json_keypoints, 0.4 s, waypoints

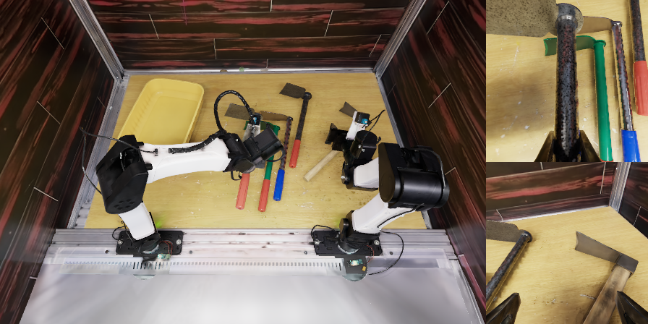R 369 -343 89, 95 -9 -29, -13 -99 -9, 89. L 263 -11 120, 65 -8 -76, -18 -98 -5, 22. Camera -169 -1 829, 48 2 -88, 0 -100 -2
{"right": {"points": [254.6, -331.3, 123.7, 375.8, -288.5, 94.1, 362.1, -396.6, 84.1]}, "left": {"points": [185.7, -0.8, 211.2, 259.6, -31.4, 119.3, 267.2, 9.8, 121.2]}}

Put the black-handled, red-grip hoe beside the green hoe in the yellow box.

{"left": {"points": [308.3, 99.1, 257.4, 385.4, 105.4, 165.0, 378.8, 124.2, 163.0]}}
